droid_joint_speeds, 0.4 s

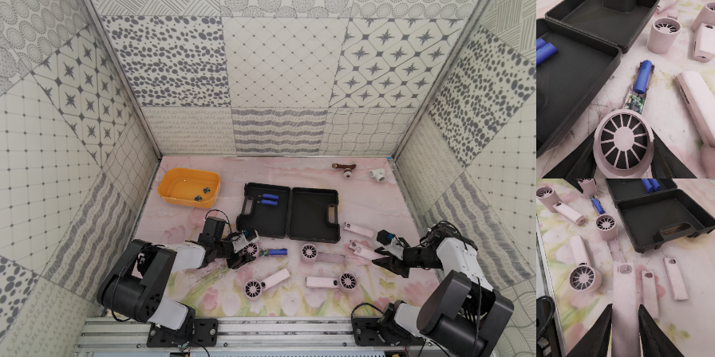R joints -35 71 42 -67 -42 -101, 193 -303 106, 31 60 -74, 89 -45 1, 32. L joints -19 86 25 6 36 40, 247 118 31, 25 -71 -66, -94 -34 1, 58. Camera -120 62 886, 64 -1 -77, -1 -100 1

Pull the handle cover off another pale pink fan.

[-0.29, 0.27, -0.29, 0.45, 0.03, -0.17, 0.82, 0.00, 0.00, 0.00, 0.01, 0.00, 0.00, 0.56]
